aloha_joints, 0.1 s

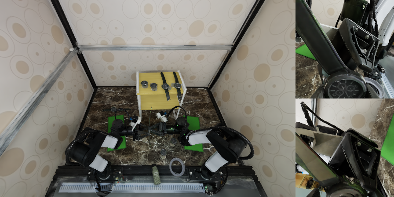R joints 40 94 27 66 -51 75, 205 32 190, -1 100 0, 25 0 -97, 59. L joints -24 88 15 73 66 -17, 202 47 178, 1 -100 1, -96 -1 29, 47. Camera -119 53 876, 64 0 -77, 0 -100 1
[-0.417, 1.528, 0.266, 1.274, 1.149, -0.292, 0.50, 0.704, 1.635, 0.479, 1.157, -0.889, 1.304, 0.63]

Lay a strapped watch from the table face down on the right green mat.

[-0.417, 1.528, 0.266, 1.274, 1.149, -0.292, 0.44, 0.710, 1.630, 0.481, 1.129, -0.888, 1.295, 0.62]
